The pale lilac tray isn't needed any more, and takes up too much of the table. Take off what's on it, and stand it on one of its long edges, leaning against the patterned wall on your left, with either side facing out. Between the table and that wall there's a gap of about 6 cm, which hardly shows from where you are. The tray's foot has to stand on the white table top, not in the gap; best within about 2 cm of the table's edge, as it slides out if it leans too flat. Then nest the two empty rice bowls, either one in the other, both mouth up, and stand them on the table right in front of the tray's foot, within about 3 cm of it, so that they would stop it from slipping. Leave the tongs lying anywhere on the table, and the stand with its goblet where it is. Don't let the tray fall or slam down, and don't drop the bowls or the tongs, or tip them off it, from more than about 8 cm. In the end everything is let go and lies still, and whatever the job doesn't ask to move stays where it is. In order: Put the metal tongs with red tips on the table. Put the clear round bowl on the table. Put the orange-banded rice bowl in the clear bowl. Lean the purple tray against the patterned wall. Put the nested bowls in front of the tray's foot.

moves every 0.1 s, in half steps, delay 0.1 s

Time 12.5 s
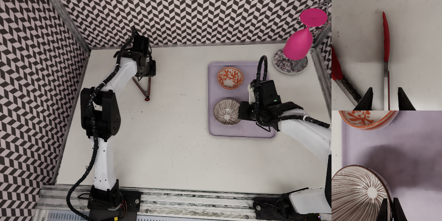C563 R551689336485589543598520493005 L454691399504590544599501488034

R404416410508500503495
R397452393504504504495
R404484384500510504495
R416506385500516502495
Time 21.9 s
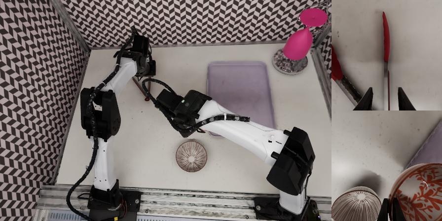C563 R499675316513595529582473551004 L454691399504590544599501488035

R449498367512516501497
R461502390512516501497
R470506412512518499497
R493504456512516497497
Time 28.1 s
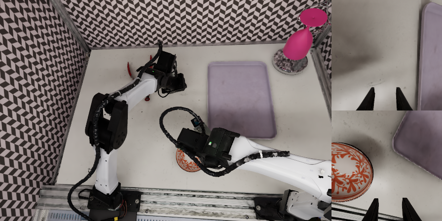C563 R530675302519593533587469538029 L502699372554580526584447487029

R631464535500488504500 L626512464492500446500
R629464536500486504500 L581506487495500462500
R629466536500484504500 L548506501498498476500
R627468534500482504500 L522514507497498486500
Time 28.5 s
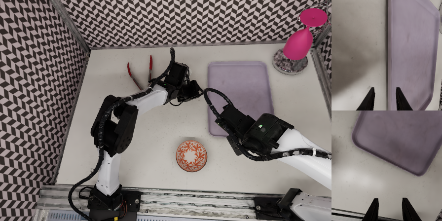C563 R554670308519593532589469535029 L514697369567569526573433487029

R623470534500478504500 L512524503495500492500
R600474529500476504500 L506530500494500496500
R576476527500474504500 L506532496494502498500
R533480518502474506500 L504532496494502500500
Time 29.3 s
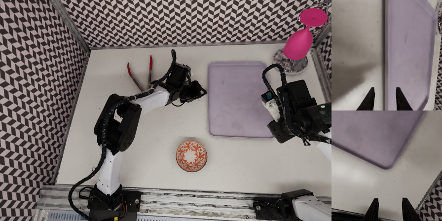C563 R574669312518594529586471542029 L515700369569568524572431489029

R489478513511494507500
R491478511510496505500
R493482509508496503500
R496490506
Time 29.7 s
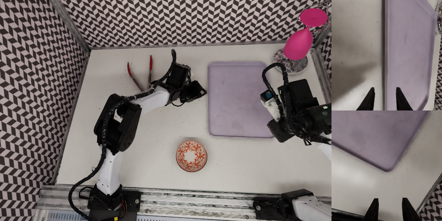C563 R573666313515593533585471543029 L515700369569568524572431489029

hold
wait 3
L516508499
L530516498
L538524499
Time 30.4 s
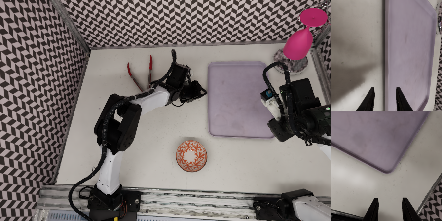C563 R573666314515593534585471544029 L516702369569569524572432489029

L542524499
L540512505504496498500
L534508506504494500500
L532510506502494502500
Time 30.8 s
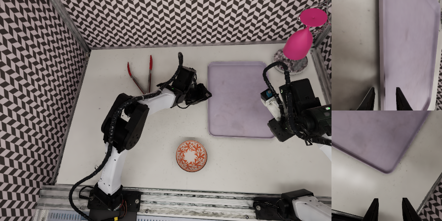C563 R573666314515593533585471544029 L522705368570567523571430488029

L532512502
L520512501
L510512499
L504512498
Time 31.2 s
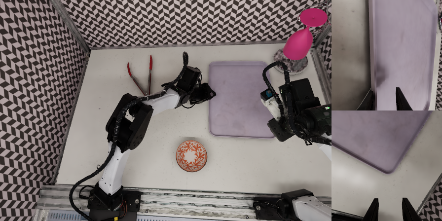C563 R573666314515593533585471544029 L525705369570567525571430488029

L504512496
L504512496498498504471
L504512498498498504471
L506502498500498500490
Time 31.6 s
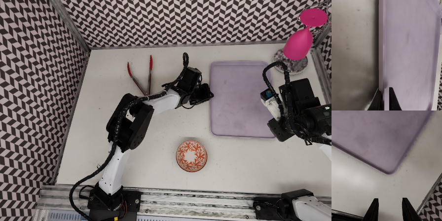C563 R573666314515593533585471544029 L525707369569568525572432489004

L504492498
L504492498
L502492498
L502492498
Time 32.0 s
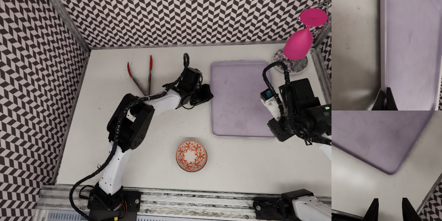C563 R573666314515593533585471544029 L525707369568568526572432489004

L502492498
L502492498
L502492498
L502492498
L502492498
L502492498
L500492498
L500492498
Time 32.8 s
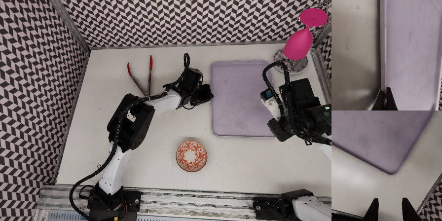C563 R573666314515593533585471544029 L525707368568568526572432489004

L500492498
L500494498
L500494498
L500494498
L500494498
L500494498
L500494498
L500494498
L500494498
L500494500
L502496500
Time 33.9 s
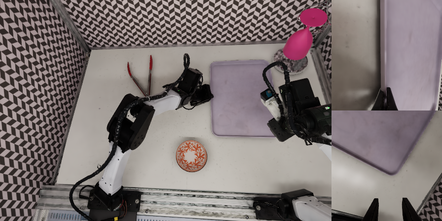C563 R573666314515593533585471544029 L525707368568569526573432490004

L502496500
L502496500
L502496500
L502496500
L502496500
L500474500
L500450502
L468426506502502506497
L441406516505502510497
L410392526509502513497
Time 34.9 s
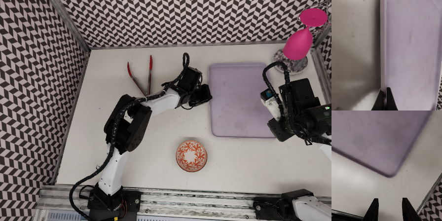C563 R573666314515593533585471544029 L519701364563575521577436494004

L385384542515502517497
L371384549519504517497
L371390545521506519497
L370400537519510519497
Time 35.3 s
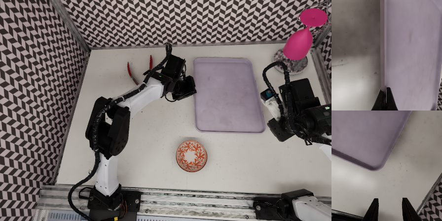C563 R573666314515593533585471544029 L498687369555580523583444497004

L370410533519512521497
L366414531518512523497
L364416527518512525497
L361416523518512527497
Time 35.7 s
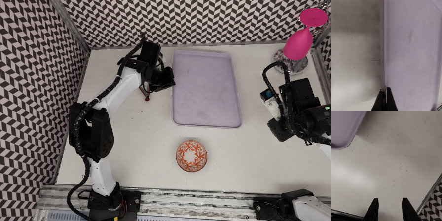C563 R573666314515593533585471544029 L479677372548584524587451496004

L359416519518512529497
L357418516516512533497
L354420512516512535497
L352422506515512537497
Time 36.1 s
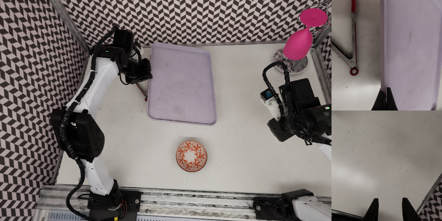C563 R573666314515593533585471544029 L454664375536589528593464493004

L352424498515512539497
L351424492513512543497
L351424488513510545497
L350424480513510547497
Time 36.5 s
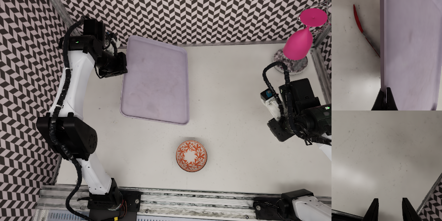C563 R573666314515593533585471544029 L435653374523592531597479492004

L350426476513510547497
L348426468511508551497
L349422466512508553497
L349422462512506557497
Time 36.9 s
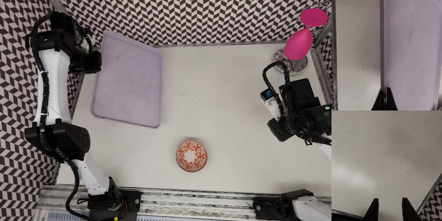C563 R573666314515593533585471544029 L413642370505593536600498492004

L349424458512506561497
L351432456508504564497
L351438458507502568497
L357454465503502568497
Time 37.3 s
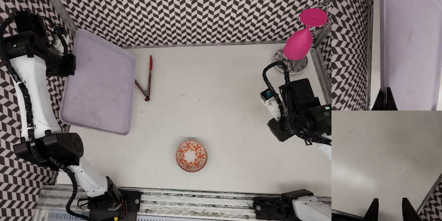C563 R573666314515593533585471544029 L391630360480589540596525493004

L360468475501502570497
L367480489499502570497
L371484497497500570498
L376490504497500572499
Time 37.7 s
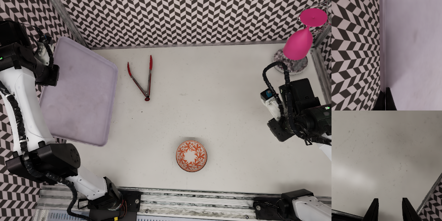C563 R573666314515593533585471544029 L379631355462585537589544490002

L376492506499498576499
L388496505501498572499
L398492505505496568499
L419470511510496555499
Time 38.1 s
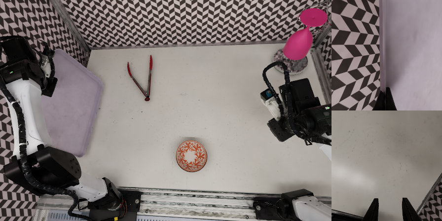C563 R573666314515593533585471544029 L369640353445576533576562484002

L435454516513494543499
L449444515512494535499
L457452511510492527499
L460460505506492524499
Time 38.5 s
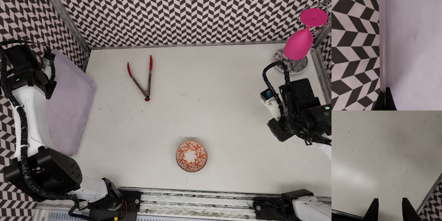C563 R573666314515593533585471544029 L366638355438570537570570485002

L462464501503492522499
L466466500503492520499
L472472502505492516499
L482478503505494512499
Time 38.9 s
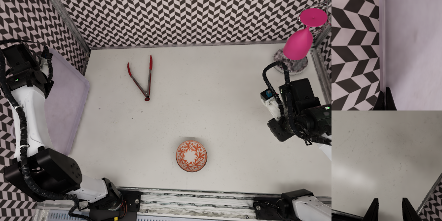C563 R573666314515593533585471544029 L363636354433566535566574487002

L490484505505498508499
L496492502
L498496502
hold
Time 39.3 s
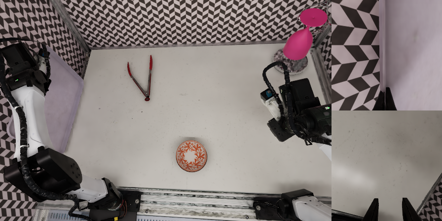C563 R573666314515593533585471544029 L362634355430562536563577489002

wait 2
L498506500500500496499
L494510500
L492510501
L492514505500500494499
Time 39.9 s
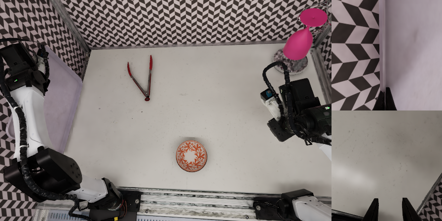C563 R573666314515593533585471544029 L360634354430562535563577490002

L490518507500502494499
L493520511499504492499
L491524513499504492499
L491526515497504492499
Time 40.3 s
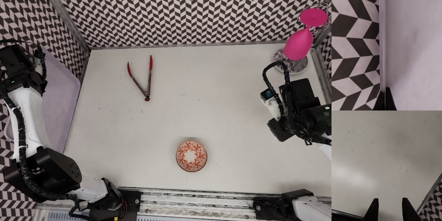C563 R573666314515593533585471544029 L358634352430563534564576491002

L493528516497504492499
L495532518497506492499
L495534518497506492499
L497534518499506492499
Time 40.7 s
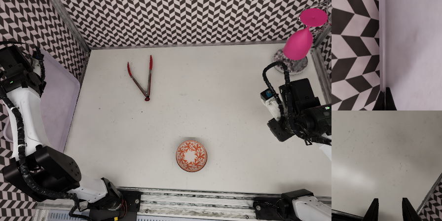C563 R573666314515593533585471544029 L357635353430563534564576491002

L501538516497504492499
L503544516495504492499
L505552514495504492499
L505556514495504492499
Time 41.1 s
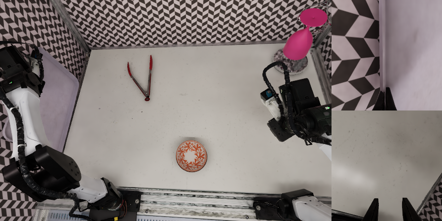C563 R573666314515593533585471544029 L356635353430563535564576492002

L505558512495504492499
L507546512495504492499
L505540514498504494499
L505540514498504494499
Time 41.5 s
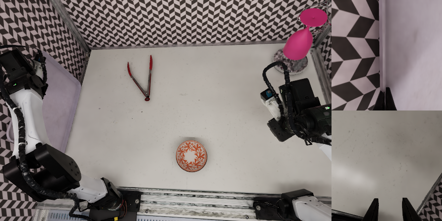C563 R573666314515593533585471544029 L356639353431563534565576491002

L507542512498504494499
L507546510495504492499
L509546509496504494499
L509544507495506492499
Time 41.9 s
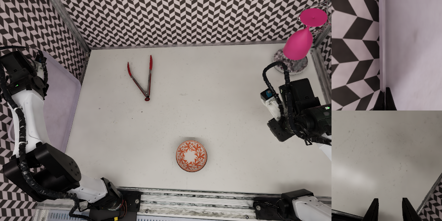C563 R573666314515593533585471544029 L356640354430563535564576492002

L510550505495504492499
L510556505493504490499
L510556505493504490499
L500500500500500500499
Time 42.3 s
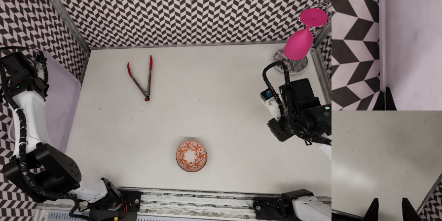C563 R573666314515593533585471544029 L356640354429561536563577492002

hold
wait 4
L504486504498502494499
L511468507493504488499
L509472509493504490499
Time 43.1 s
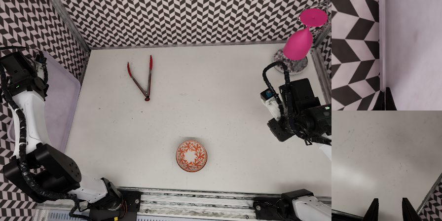C563 R573666314515593533585471544029 L356634354429561536563578492002

L509496507493504490499
L510530501491504489499
L512544499487504487499
L510538503491504489499
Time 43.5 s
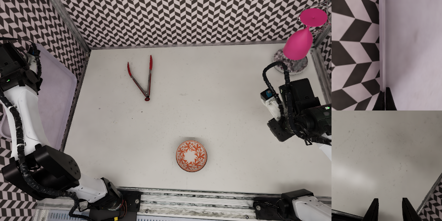C563 R573666314515593533585471544029 L356632354430562536563577491002

L506534506493504490499
L506528506495502492499
L504520504498502494499
L504512502
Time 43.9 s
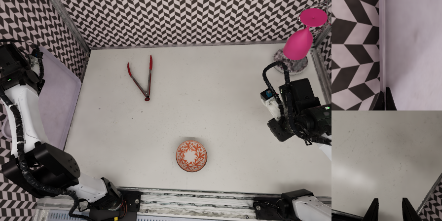C563 R573666314515593533585471544029 L357635355432565535565575489002

L502506500
L500506500
L500506498
L500504498
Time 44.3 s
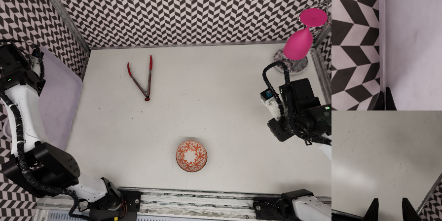C563 R573666314515593533585471544029 L357636355433565536566574489002

hold
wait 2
L498504500500498502499
L496510498
L494510500
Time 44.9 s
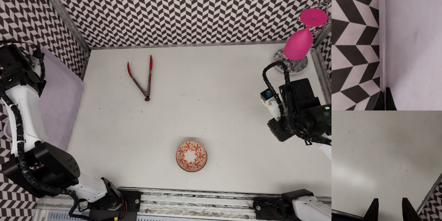C563 R573666314515593533585471544029 L357638355434567534567573487002

L494506500
L492500505504498506499
L492502505504498506499
L494504502502498506499
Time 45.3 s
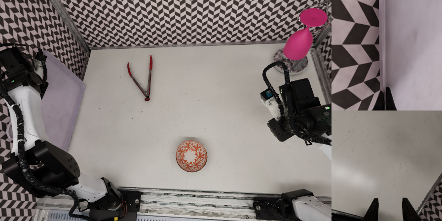C563 R573666314515593533585471544029 L357640355434566535567573488002

L496508498
L498512496
L500516494
L501518490
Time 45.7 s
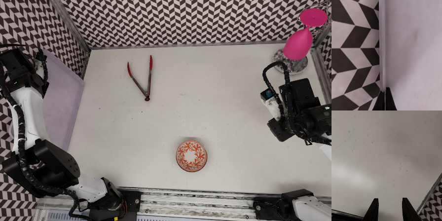C563 R573666314515593533585471544029 L356641356433564536566574491002

L500500500500500500499
hold
hold
hold
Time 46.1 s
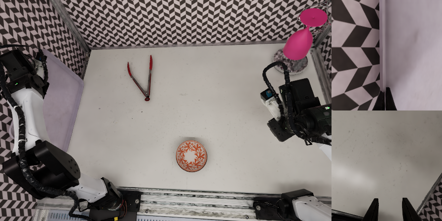C563 R573666314515593533585471544029 L356641356432564537566575491002

L498502500500500500514
L498500500500500500506
L496502500500500500506
L496504498
L496508500498500498508
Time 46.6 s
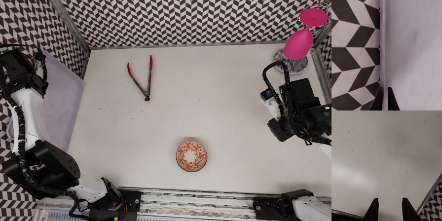C563 R573666314515593533585471544029 L356640356432563537565575492010

L494510500498502498506
L494510500498502498510
L496508500498502498507
L498506502
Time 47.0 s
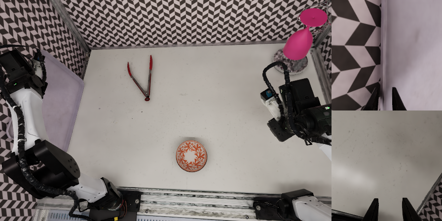C563 R573666314515593533585471544029 L355641356432564537566575492022

L498506502
L498506502
L498506502
L498504502
L498504500
hold
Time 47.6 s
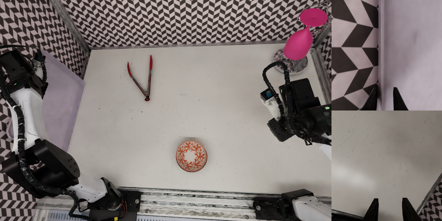C563 R573666314515593533585471544029 L355641356433564537566574492022

hold
hold
L508490497
L518480497
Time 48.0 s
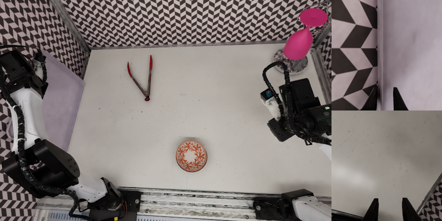C563 R573666314515593533585471544029 L355641356433564537566575491022

L546456495
L574436491
L614456468494506496500
L640484441487512493500
